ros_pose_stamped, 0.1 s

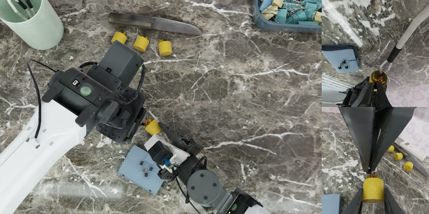R 278 -5 88, 73 60 -34, 68 -69 24, 31. L 299 34 111, -9 -36 -93, 88 -46 9, 8. Camera 225 4 768, 16 -2 -99, -1 -100 2
right_pose: {position: {x: 0.2782, y: -0.0047, z: 0.0885}, orientation: {x: -0.728, y: -0.373, z: -0.562, w: 0.121}}
right_gripper: {position: 0.0307}
left_pose: {position: {x: 0.2987, y: 0.0340, z: 0.1110}, orientation: {x: 0.845, y: 0.500, z: -0.135, w: 0.133}}
left_gripper: {position: 0.0077}

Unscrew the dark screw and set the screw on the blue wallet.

right_pose: {position: {x: 0.2765, y: -0.0037, z: 0.0885}, orientation: {x: -0.727, y: -0.376, z: -0.561, w: 0.124}}
right_gripper: {position: 0.0000}
left_pose: {position: {x: 0.3022, y: 0.0310, z: 0.1120}, orientation: {x: 0.844, y: 0.499, z: -0.134, w: 0.144}}
left_gripper: {position: 0.0011}
